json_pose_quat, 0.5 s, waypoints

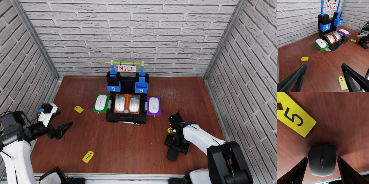R 185 -258 20, 0 0 -100, -45 -90 0, 74. L 239 292 244, 72 -57 -40, -62 -78 0, 91. Camera -119 -43 881, 63 -1 -77, 0 -100 2
{"right": {"position": [0.185, -0.258, 0.020], "rotation": [0.001, 0.973, -0.229, 0.001], "gripper": 0.074}, "left": {"position": [0.239, 0.292, 0.244], "rotation": [0.180, 0.790, -0.277, 0.516], "gripper": 0.091}}

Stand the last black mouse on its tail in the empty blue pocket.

{"right": {"position": [0.185, -0.258, 0.022], "rotation": [0.002, 0.973, -0.230, -0.003], "gripper": 0.050}, "left": {"position": [0.238, 0.292, 0.244], "rotation": [0.177, 0.792, -0.279, 0.514], "gripper": 0.092}}
